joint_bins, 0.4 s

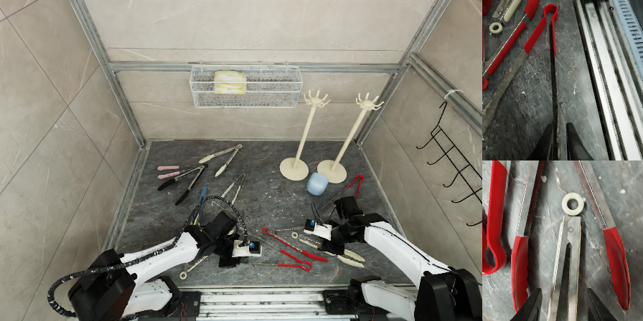R joints 9 67 34 -47 -17 -60, 184 -227 47, 11 31 -94, 94 -34 0, 44. L joints -46 70 32 -25 30 44, 122 56 72, -9 -64 -76, -99 13 0, 14. Camera -115 85 886, 64 -2 -77, -1 -100 1

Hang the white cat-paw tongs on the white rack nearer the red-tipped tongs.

126 119 146 100 127 126 123 128 128 128 128 128 128 38
